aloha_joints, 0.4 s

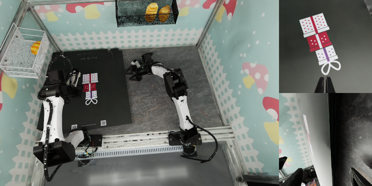R joints 24 139 102 -18 -61 42, 433 52 62, -11 91 -41, -1 -41 -91, 72. L joints 12 59 60 -61 14 23, 250 318 199, 51 -13 -85, -23 -97 1, 0. Camera -166 -7 965, 46 -2 -89, -2 -100 1
[0.203, 1.034, 1.042, -1.062, 0.242, 0.397, 0.00, 0.420, 2.433, 1.788, -0.312, -1.069, 0.727, 0.78]

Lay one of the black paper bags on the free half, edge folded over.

[0.203, 1.034, 1.042, -1.062, 0.242, 0.397, 0.00, 0.419, 2.440, 1.803, -0.292, -1.086, 0.719, 0.78]
